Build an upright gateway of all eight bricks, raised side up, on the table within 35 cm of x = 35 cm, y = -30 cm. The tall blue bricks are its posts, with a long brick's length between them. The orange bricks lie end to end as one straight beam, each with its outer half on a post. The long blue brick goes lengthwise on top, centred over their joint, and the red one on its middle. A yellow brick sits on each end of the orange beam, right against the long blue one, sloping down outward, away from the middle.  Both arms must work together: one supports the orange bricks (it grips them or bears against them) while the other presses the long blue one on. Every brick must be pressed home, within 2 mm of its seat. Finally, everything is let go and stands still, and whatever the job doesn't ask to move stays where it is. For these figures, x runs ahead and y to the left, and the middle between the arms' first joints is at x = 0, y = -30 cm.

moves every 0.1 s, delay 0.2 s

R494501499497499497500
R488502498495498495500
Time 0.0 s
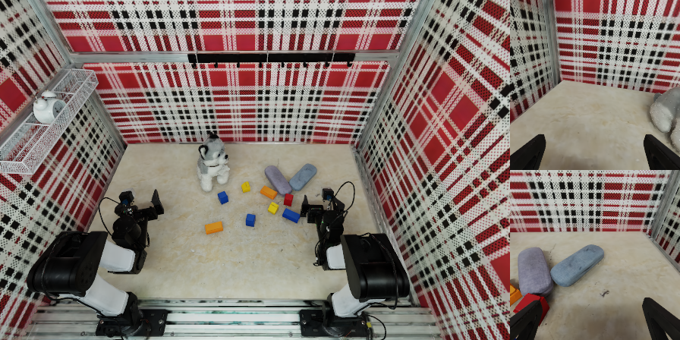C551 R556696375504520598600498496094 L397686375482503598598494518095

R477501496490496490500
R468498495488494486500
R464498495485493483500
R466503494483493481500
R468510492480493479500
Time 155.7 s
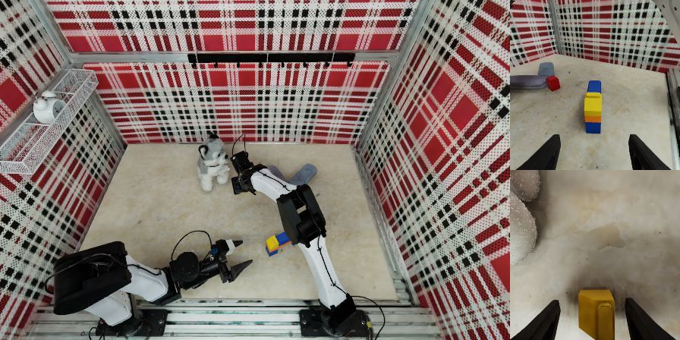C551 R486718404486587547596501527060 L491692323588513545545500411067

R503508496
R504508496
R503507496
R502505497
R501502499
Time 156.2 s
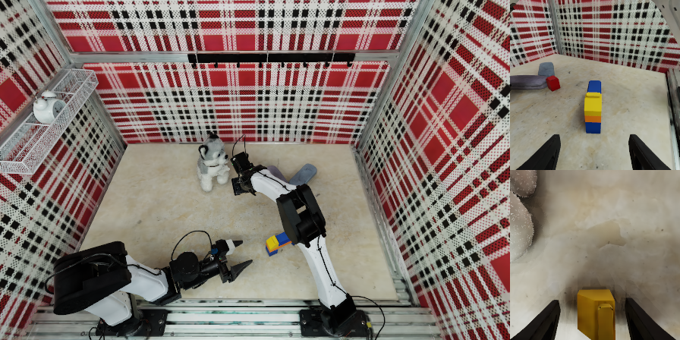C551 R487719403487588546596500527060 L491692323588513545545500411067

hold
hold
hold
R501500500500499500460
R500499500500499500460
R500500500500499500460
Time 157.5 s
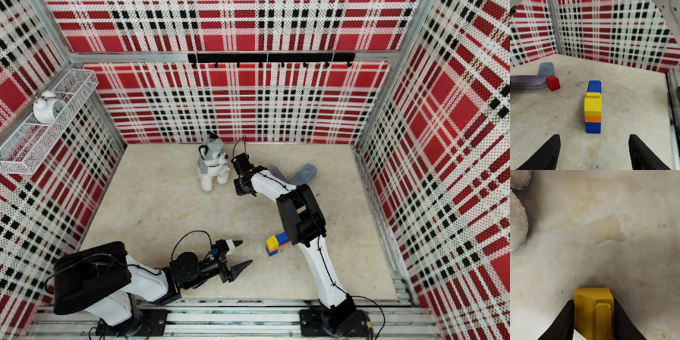C551 R487720403487588546596500527031 L491692323588513545545500411067

R511439486502504501490
R520443476502507502490
R527452470503509501490
R529469468502511501490
R529485468503512501490
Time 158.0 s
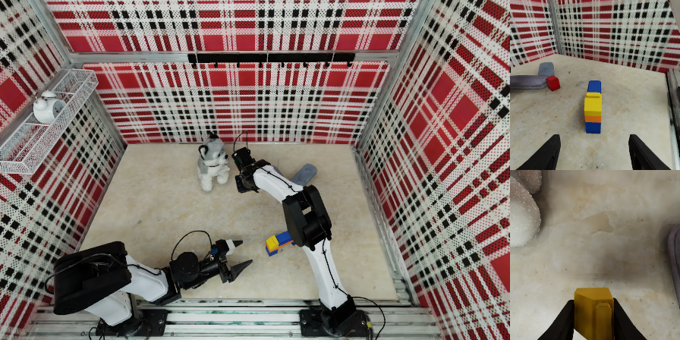C551 R490710398489589544597500526031 L491692323588513545545500411067

R530493470503513501490
R528495473505513502490
R525491478507513503490
R523491480509513503490
R520494485509512503490
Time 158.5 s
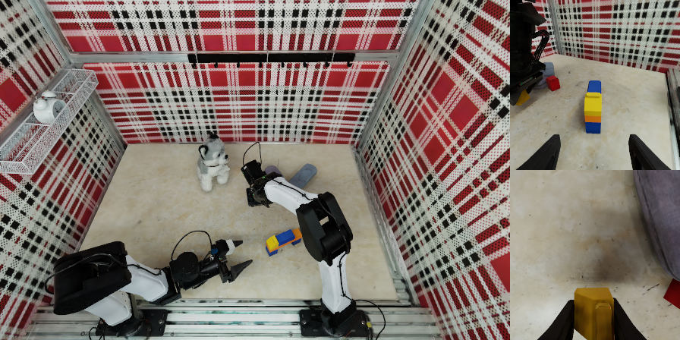C551 R503712381497592540599497514031 L491692323588513545545500411067

R516496490509511503490
R511497494508509503490
R508494497508508503490
R504488501508506503490
R501488505508504503490
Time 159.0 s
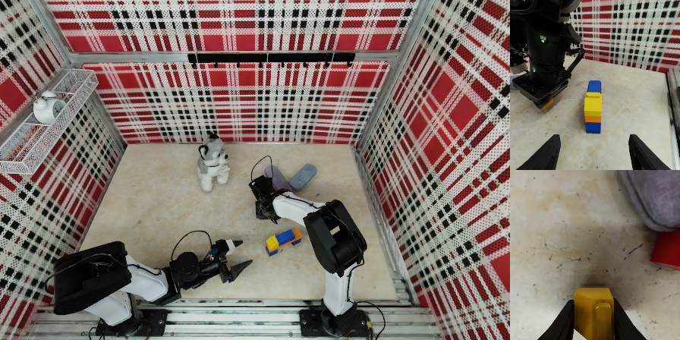C551 R511718372501591541600497504031 L491692323588513545545500411067

R499489507507503503490
R499492506506503502490
R499493505506503502490
R500494504505503501490
R500497503504502501490
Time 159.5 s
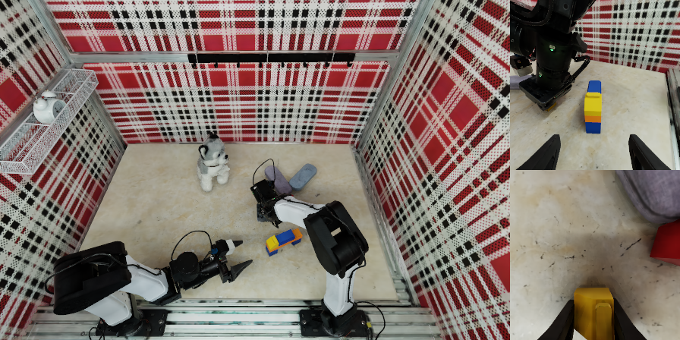C551 R512720372501590544600498501031 L491692323588513545545500411067

R501499502503502500490
R501500501503502500490
hold
hold
R502500498
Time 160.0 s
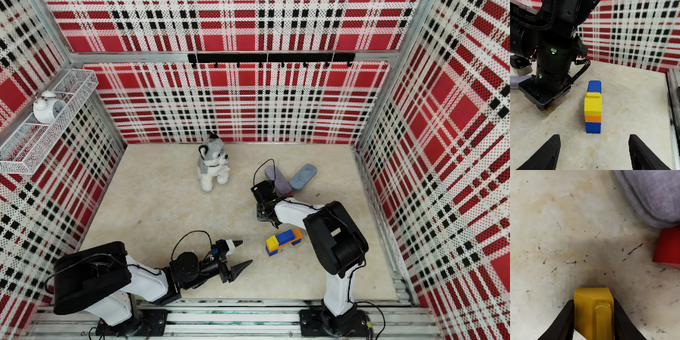C551 R511720373500588547600500501031 L491692323588513545545500411067

R502500498
R502500498
R502500498
R502500498
R502500498
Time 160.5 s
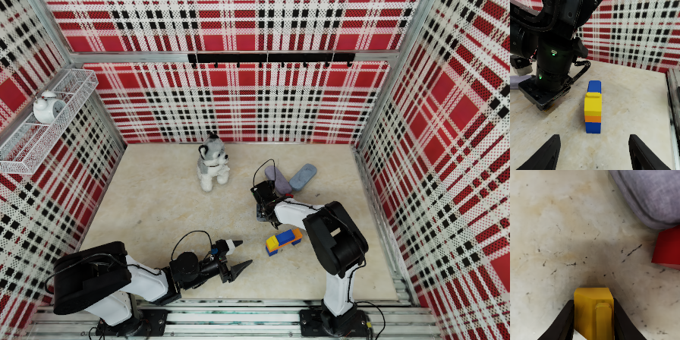C551 R511720373500588548600500500031 L491692323588513545545500411067

R502500498
R502500498
R502500498
R502500498
R502500498
R502500498
R501500498
hold
R501499499499500500540
R500499499499500500540
R500498500499500500535
R496496505
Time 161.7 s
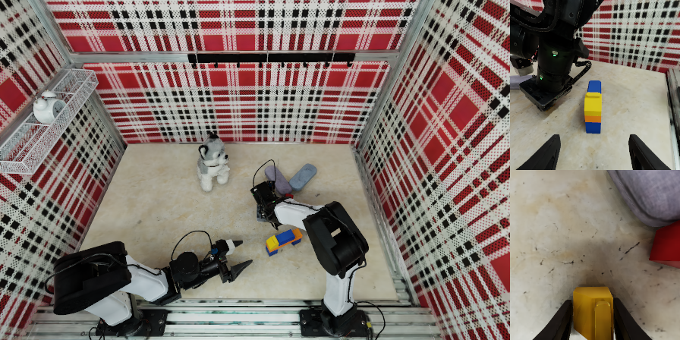C551 R512721372502588547600498499052 L491692323588513545545500411067

R495484505
R494473505501499502500
R494464506499492499500
R491456510499486497500
R490461511498480496500
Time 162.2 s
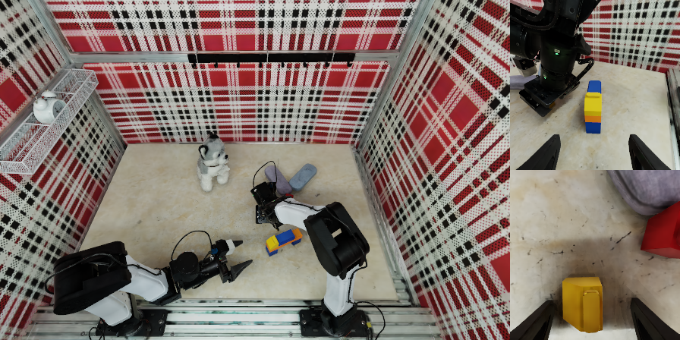C551 R514720370505590544600495499071 L491692323588513545545500411067

R491472509496477494500
R494484505493474493500
R494489505493473492500
R493494506492473493500
R492498506492472493500
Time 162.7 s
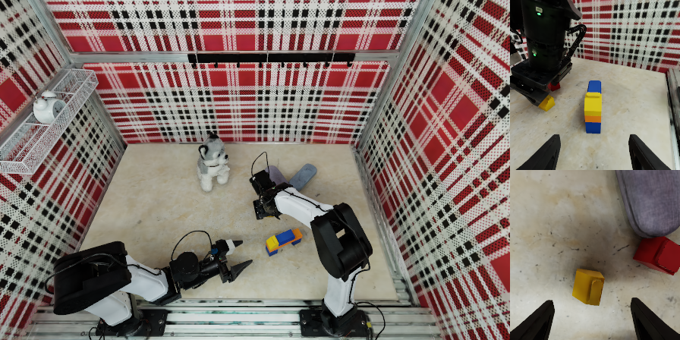C551 R513710371504592538597487522071 L491692323588513545545500411067

R492501506491472493488
R493500506491472494488
R492499507492471495493
R492499506492471496500
R492500506492471496500
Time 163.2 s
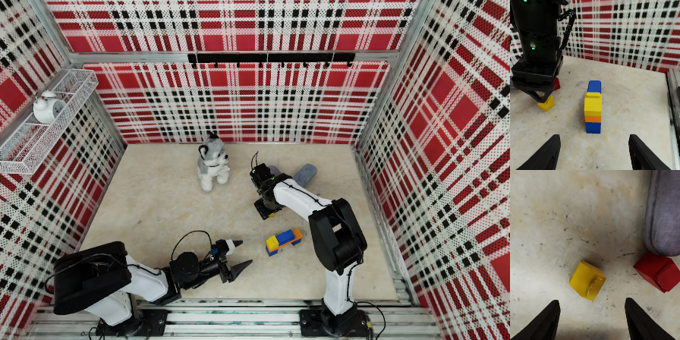C551 R513709371504596528583481553060 L491692323588513545545500411067

R492500506491471497500
R492500506491471497500
R493500505491471498500
R493501504491470499500
R493501504491470499500
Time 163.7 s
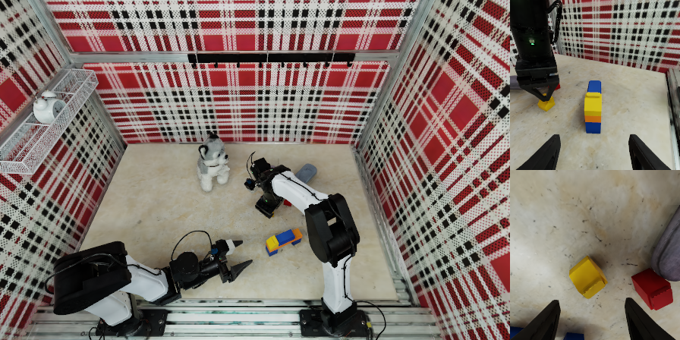C551 R513709371505598518559483579060 L491692323588513545545500411067

R493501504490470500500
R493501504490470501500
R493502503490471502500
R493502501490471502500
R493502501491475502500
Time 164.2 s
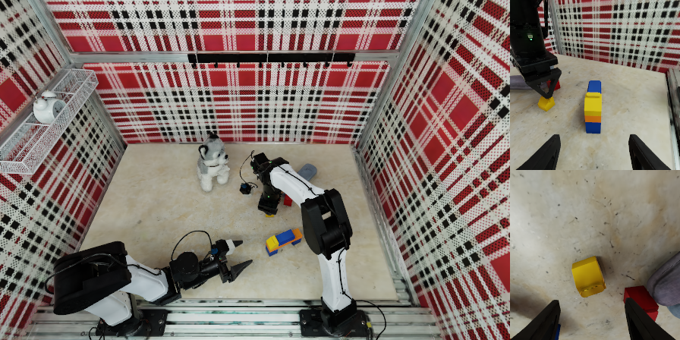C551 R513708373504600508529491595060 L491692323588513545545500411067

R493502501492479503500
R494502501494486503500
R494502501496491504500
R494503502497495504500
R493502504498497504500
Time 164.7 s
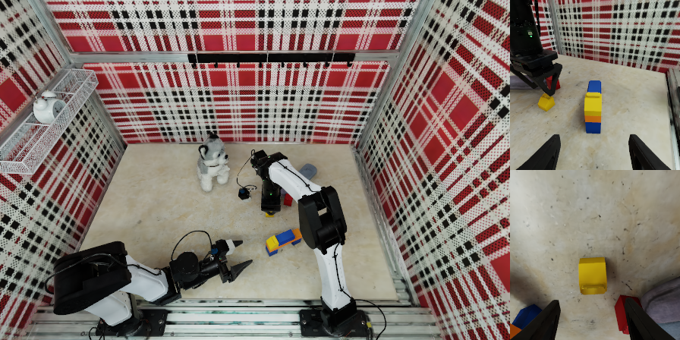C551 R513708372504600500504499600060 L491692323588513545545500411067

R493503504499499504500
R493503505499499504500
R494503504499500504500
R495501504
R497500503
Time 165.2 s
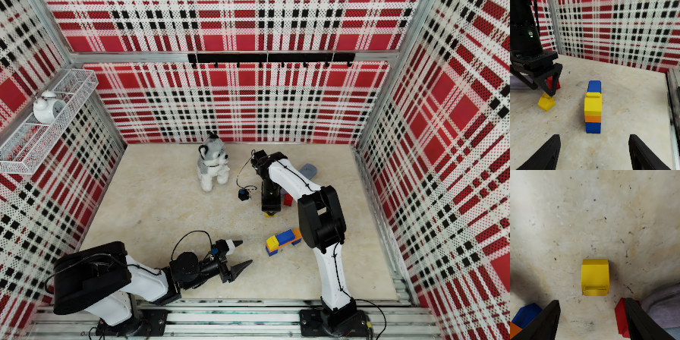C551 R512709372503600498501501600060 L491692323588513545545500411067

R498499502
hold
hold
hold
R501508500
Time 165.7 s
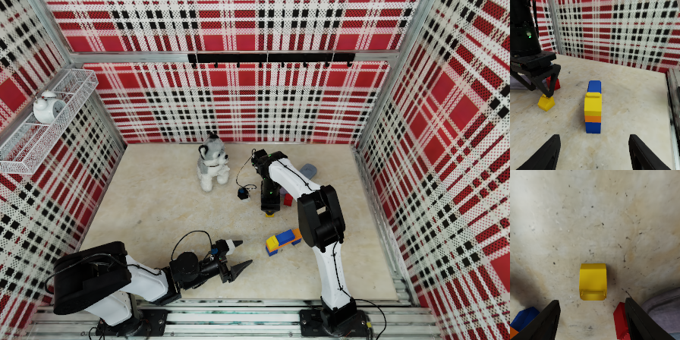C551 R511709373500600498501502600060 L491692323588513545545500411067

R502514500
R503517498500500499500
R504519496
R503517497
R503516497
R503516497
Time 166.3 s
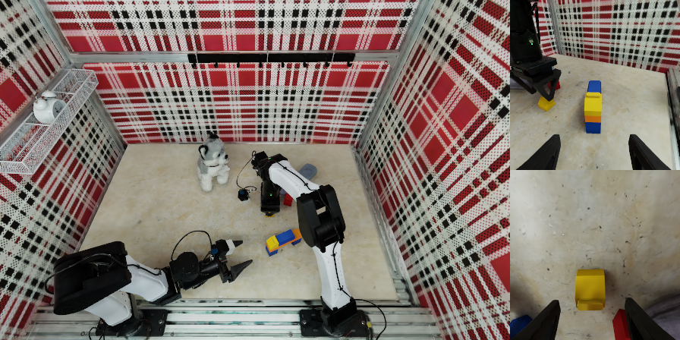C551 R511712373500600499501501600060 L491692323588513545545500411067

R503515496
R503515496
R503515496
R504514496
R504511495
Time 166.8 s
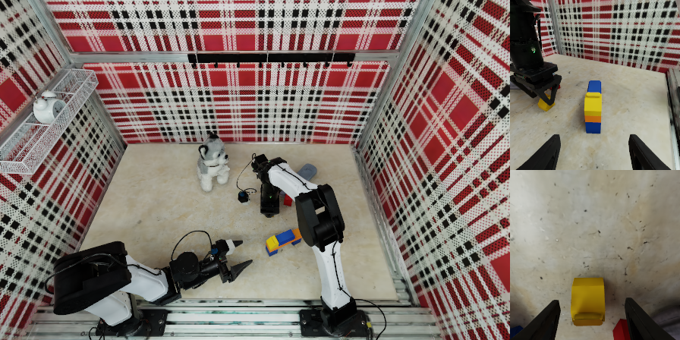C551 R511716374499600500501500600060 L491692323588513545545500411067

R504509495
R504507495
R504507494
R504507494
R505507494498500498500
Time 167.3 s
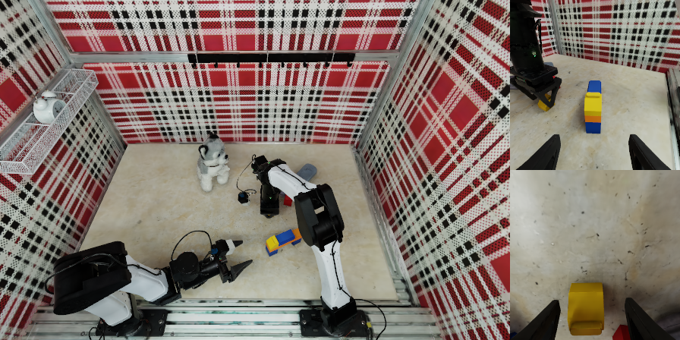C551 R511717374499600500501500600060 L491692323588513545545500411067

R504505495
R503503497
hold
hold
hold
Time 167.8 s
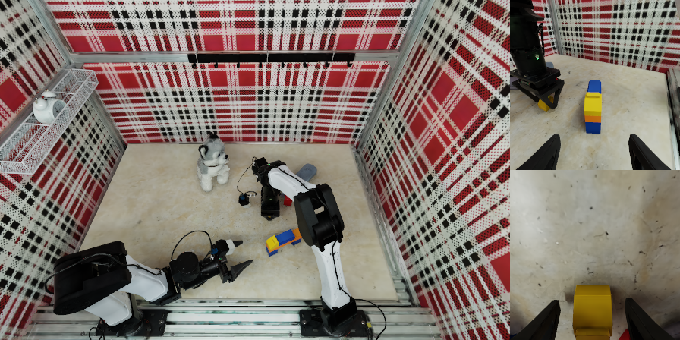C551 R511719372500600498501502600060 L491692323588513545545500411067

hold
hold
R500499500500500500460
R500499500500500500460
R500499500500500500460
